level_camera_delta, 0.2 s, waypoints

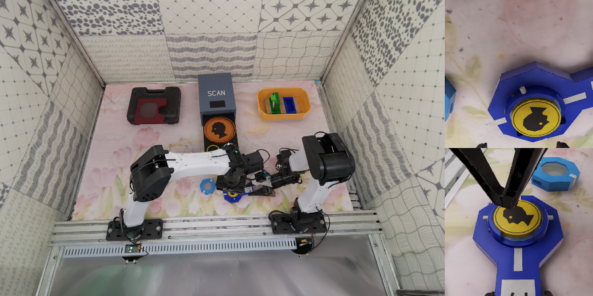R 115 928 330, -89 43 -18, -20 -1 98, 30. L 32 877 313, -1 100 -1, 98 1 -19, 49. Camera 941, 0 87 49, 100 0 0

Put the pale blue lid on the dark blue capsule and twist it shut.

R500500500500500500490 L485488505501530499499
